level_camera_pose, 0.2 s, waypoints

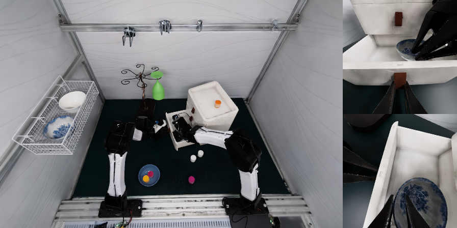R 49 812 532, -19 77 60, 90 -10 42, 21. L -25 843 558, 92 31 25, 26 1 -97, 15. Camera 879, 0 76 64, 100 0 0
R512703383481577560590490542021 L494711390592531525526501403015

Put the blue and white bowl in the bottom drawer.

R510696382481578559590489542020 L494711390592531525526501403011
